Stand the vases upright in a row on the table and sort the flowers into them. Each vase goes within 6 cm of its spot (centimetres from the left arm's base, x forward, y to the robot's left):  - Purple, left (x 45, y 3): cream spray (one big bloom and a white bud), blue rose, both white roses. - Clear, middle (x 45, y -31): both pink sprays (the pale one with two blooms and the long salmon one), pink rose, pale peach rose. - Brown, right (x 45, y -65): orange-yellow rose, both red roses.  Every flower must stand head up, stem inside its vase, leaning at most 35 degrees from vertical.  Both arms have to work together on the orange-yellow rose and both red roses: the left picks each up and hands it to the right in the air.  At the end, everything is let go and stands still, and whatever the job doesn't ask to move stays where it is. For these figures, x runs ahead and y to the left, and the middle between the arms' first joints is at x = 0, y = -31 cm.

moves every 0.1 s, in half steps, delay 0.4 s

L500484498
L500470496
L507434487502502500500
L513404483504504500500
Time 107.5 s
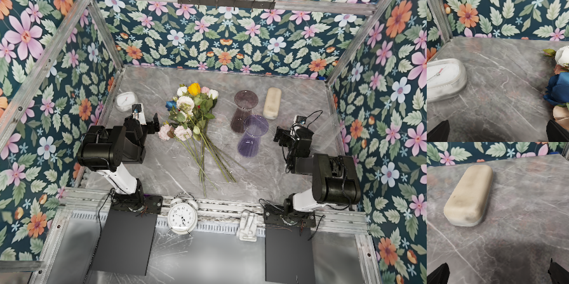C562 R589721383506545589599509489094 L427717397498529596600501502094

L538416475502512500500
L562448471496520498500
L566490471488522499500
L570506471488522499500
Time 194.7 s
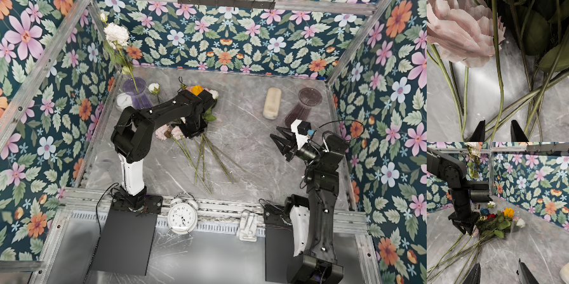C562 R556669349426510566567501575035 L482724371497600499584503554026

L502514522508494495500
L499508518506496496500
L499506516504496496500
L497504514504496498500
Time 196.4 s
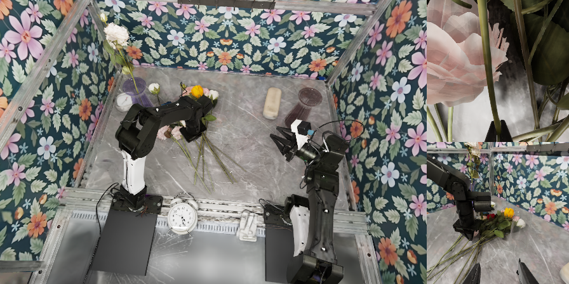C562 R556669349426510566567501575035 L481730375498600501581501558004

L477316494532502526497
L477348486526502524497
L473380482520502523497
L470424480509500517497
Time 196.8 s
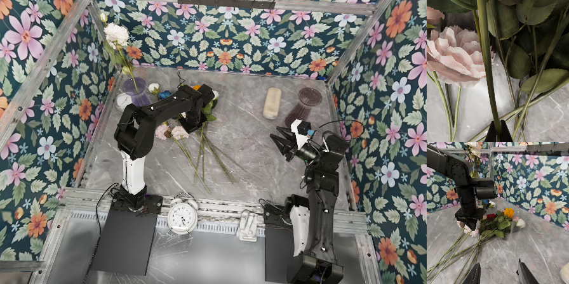C562 R556669349426510566567501575035 L481714381493599510581499559004

L477450482505502512497
L485462483504502506497
L493466486504504504497
L495466488506504502497
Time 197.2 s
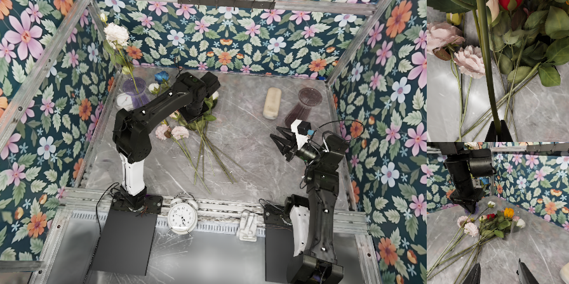C562 R556669349426510566567501575035 L480697381484596521581500559004

L497466488506504502497
L499468490506504500497
L498472494
L498482498
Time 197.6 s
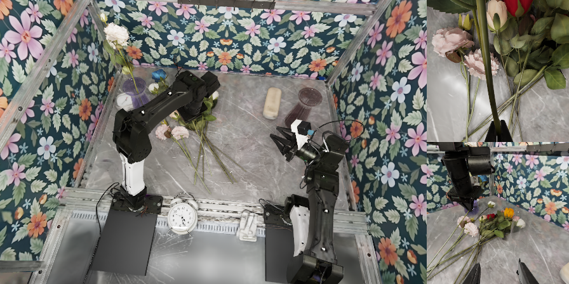C562 R556669349426510566567501575035 L479696380481596521581503559004

L498494500
hold
L502506500
L502506502
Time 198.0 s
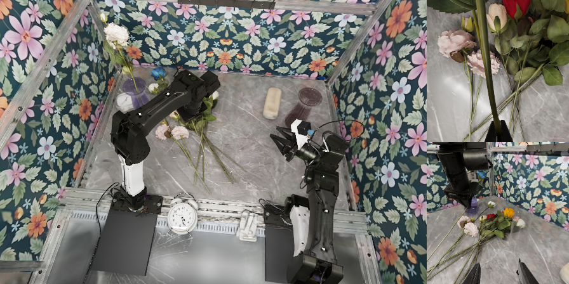C562 R556669349426510566567501575035 L479692379482595524581501558004

L502506502
L502506500
L502506502
L502506502
L502506500
L502506500
L502506500
L502506500
L500506500
L500506498
L500506498
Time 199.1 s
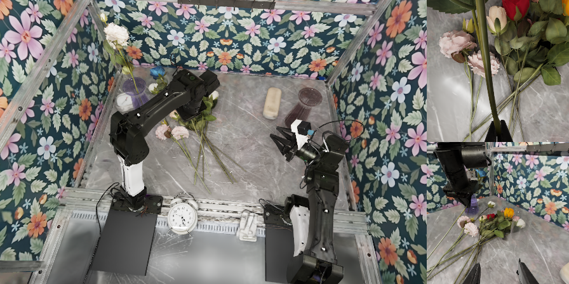C562 R556669349426510566567501575035 L479692379482595524581500558004

hold
hold
hold
L488492503504502502497
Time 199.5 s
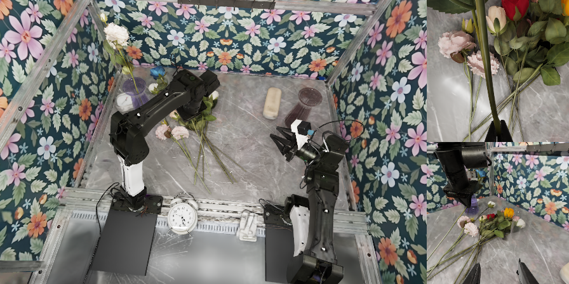C562 R556669349426510566567501575035 L479692379482595524581501558004

L474480506510504501497
L443448512524506504497
L417410520540510503497
L400370527552510502497
L396352534559512506497
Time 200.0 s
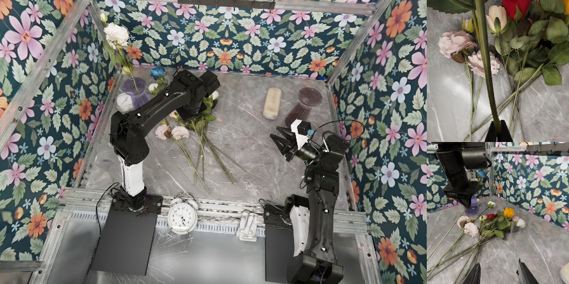C562 R556669349426510566567501575035 L478694379481595524582502557004

L406350533559514510497
L416356532557514512497
L422356532555514512497
L424350532557514512497
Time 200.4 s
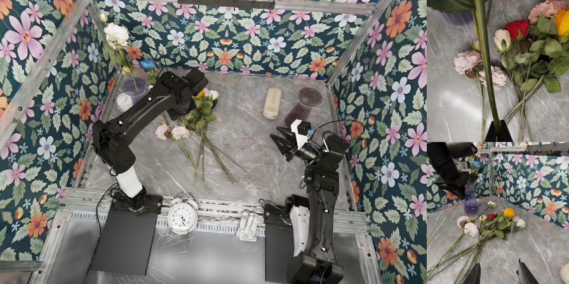C562 R556669349426510566567501575035 L464677380483588545586491551004

L428340531559514512497
L432330531561514510497
L454364527549512507497
L454358527550512504497
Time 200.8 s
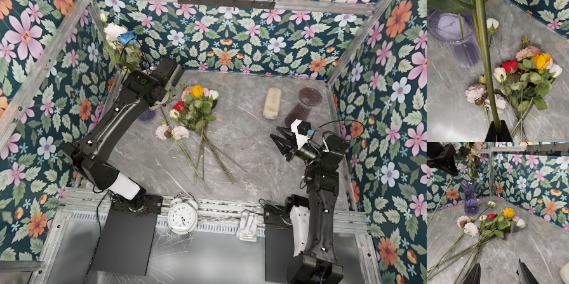C562 R556669349426510566567501575035 L453661383483576563589485542004

L452352530550514504497
L440330532558516502497
L463354521552516500497
L465346519554520500497
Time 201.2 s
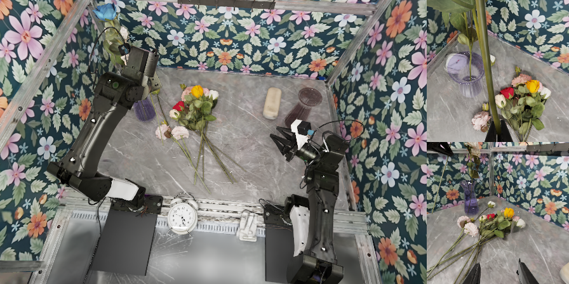C562 R556669349426510566567501575035 L444645386483561577592483534004

L460340523556524502497
L466360523550518500497
L466352527554520502497
L477372542550524504497
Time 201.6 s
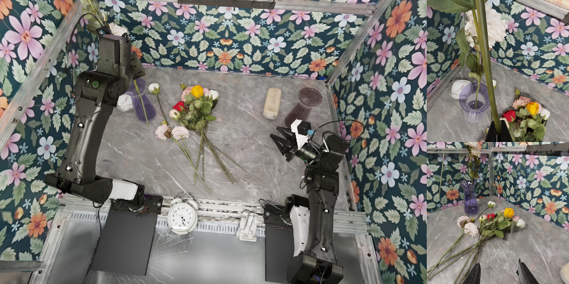C562 R556669349426510566567501575035 L435631390484548586594481528004

L460370557552522504497
L478400562546520505497
L502422558538520505497
L515436547532518504497
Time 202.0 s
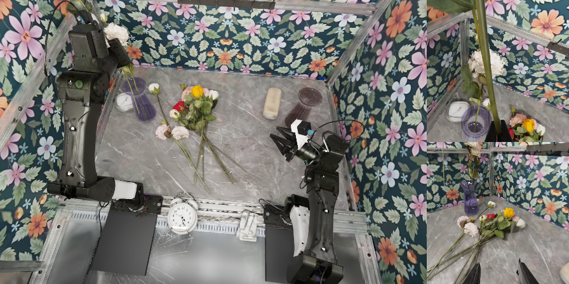C562 R556669349426510566567501575035 L425617394487534593595477522004

L511442537530514504497
L506448532526510502497
L504448522526508502497
L501448518524506502497
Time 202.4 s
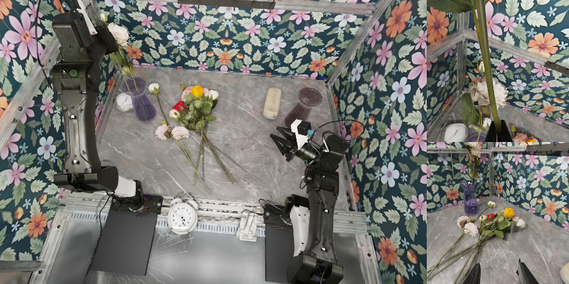C562 R556669349426510566567501575035 L420613403491525596596476516004

L499450516524506502497
L499452518522504502497
L499454518522504502497
L499456518522504502497
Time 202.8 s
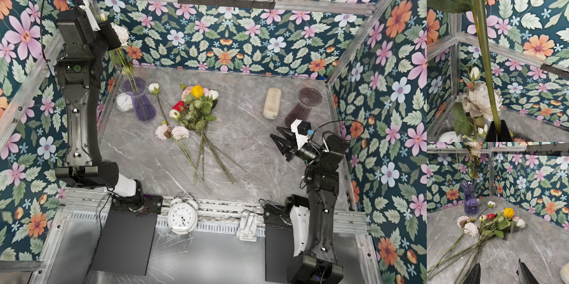C562 R556669349426510566567501575035 L421614408493523597596476513004

L499452512522504502497
L500450506522504502497
L500448504522504502497
L500448502522504502497
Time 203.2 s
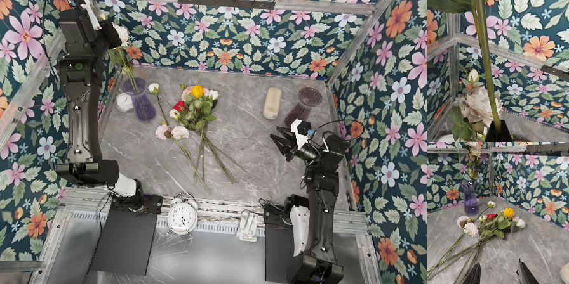C562 R556669349426510566567501575035 L421615410493523597596476513004

L500448502522504502497
L500450502520504503497
L500454500518504503497
L500462500516504501497
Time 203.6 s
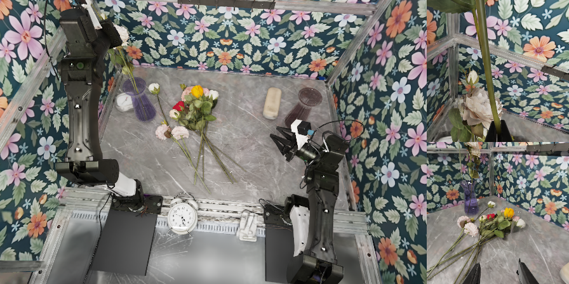C562 R556669349426510566567501575035 L421615411493523597596476513004

L502468498512502501497
L502476498508502499497
L502486496
L502490496
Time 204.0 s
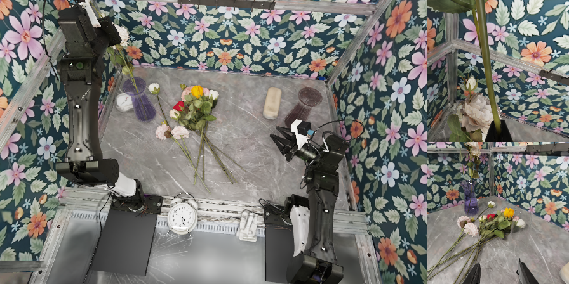C562 R556669349426510566567501575035 L421612411494517598596476510004

L500492496
L500494496
hold
hold
